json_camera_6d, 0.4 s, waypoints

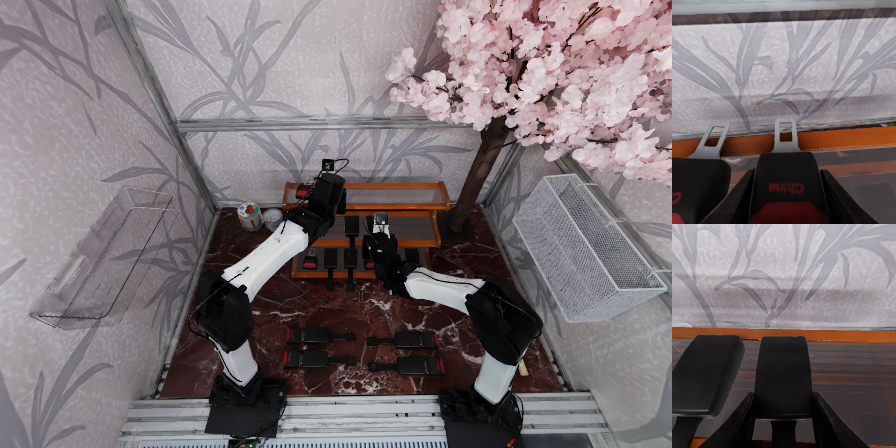R 126 31 917, -2 -51 86, 100 -3 1, 46. L -18 -95 851, 7 -44 90, 100 6 -5, 50. Camera 905, -1 -63 -77
{"right": {"position": [0.126, 0.031, 0.917], "rotation": [-0.016, -0.858, -0.513, 1.000, -0.025, 0.011], "gripper": 0.046}, "left": {"position": [-0.018, -0.095, 0.851], "rotation": [0.032, -0.898, -0.439, 0.997, 0.059, -0.048], "gripper": 0.050}}

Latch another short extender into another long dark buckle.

{"right": {"position": [0.130, 0.031, 0.904], "rotation": [-0.039, -0.870, -0.491, 0.999, -0.036, -0.016], "gripper": 0.000}, "left": {"position": [-0.022, -0.093, 0.835], "rotation": [0.038, -0.909, -0.415, 0.998, 0.056, -0.032], "gripper": 0.008}}
